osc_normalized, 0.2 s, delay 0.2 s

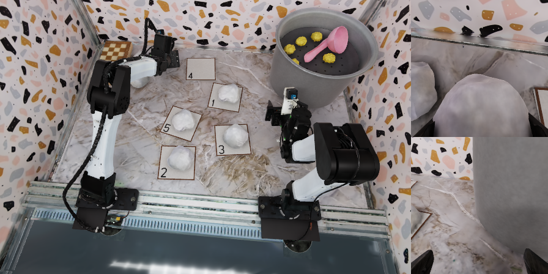R 365 -293 105, 96 2 -27, 4 -100 8, 92. L 614 179 55, 78 8 -62, 13 -99 4, 75. Camera -169 -36 844, 45 2 -89, 5 -100 0

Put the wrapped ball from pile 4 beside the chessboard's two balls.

[0.000, 0.000, 0.000, 0.000, 0.000, 0.000, -1.00, -0.004, 0.003, -0.029, -0.004, 0.014, 0.002, -0.61]
